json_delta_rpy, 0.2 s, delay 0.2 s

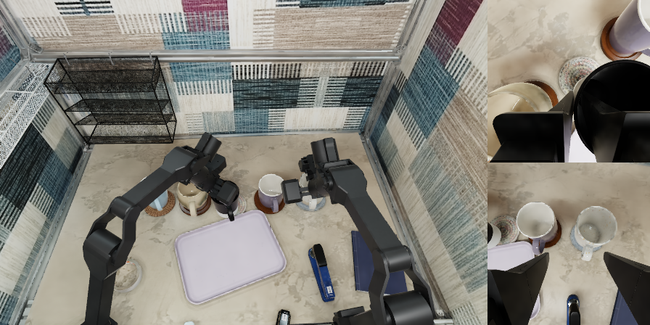R 360 -253 175, 49 7 -87, 14 -99 0, 70. L 416 21 107, 25 -27 -93, -60 -80 7, 7. Camera -101 -60 883, 63 -1 -78, -4 -100 -2

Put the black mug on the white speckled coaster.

{"right": {"grip": 0.82}, "left": {"position": {"x": 15.0, "y": -6.0, "z": -6.1}, "rotation": {"roll": -0.1, "pitch": -0.3, "yaw": 0.1}, "grip": 0.00}}
